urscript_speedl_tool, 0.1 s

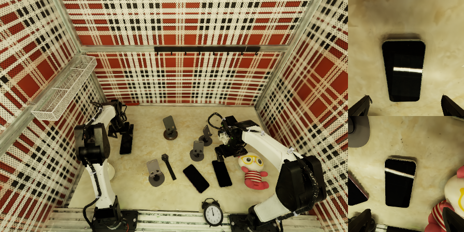R 263 722 361, -1 100 0, 96 1 27, 88. L -307 762 523, 3 100 2, 100 -3 9, 89. Camera 841, -1 75 66, 100 1 0

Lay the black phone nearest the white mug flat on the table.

speedl(in_tool([0.000, 0.000, 0.000, 0.00, 0.00, 0.00]), a=5) # right
rq_move(0) # right
speedl(in_tool([-0.005, -0.002, 0.012, 0.01, -0.03, 0.00]), a=5) # left
rq_move(0) # left
